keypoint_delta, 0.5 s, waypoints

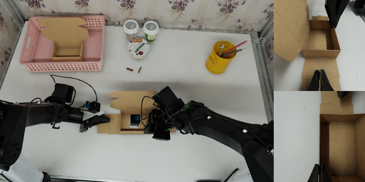R 39 799 231, -52 85 -2, -1 1 100, 1. L -112 803 274, 90 43 0, 1 -2 -100, 0. Camera 842, 0 90 44, 100 0 0

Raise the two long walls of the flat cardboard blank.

R500500500500500505500500496 L479486498480535469480536529
